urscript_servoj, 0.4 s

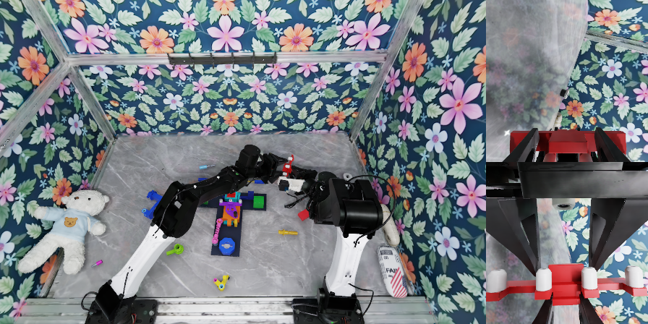R joints -4 117 41 64 -31 -77, 472 -253 81, 87 45 -20, 33 -21 92, 23. L joints -41 154 124 9 24 -94, 491 -215 82, 37 -87 -33, 32 -22 92, 56. Camera -119 -67 883, 62 1 -78, 0 -100 -1
servoj([-0.0745, 2.0444, 0.7082, 1.1145, -0.5382, -1.3509]) # right
rq_move(191) # right
servoj([-0.7143, 2.6911, 2.1694, 0.1623, 0.4243, -1.6341]) # left
rq_move(102) # left

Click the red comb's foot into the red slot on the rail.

servoj([-0.0745, 2.0426, 0.7083, 1.1125, -0.5356, -1.3512]) # right
rq_move(221) # right
servoj([-0.7144, 2.6914, 2.1698, 0.1639, 0.4220, -1.6345]) # left
rq_move(190) # left
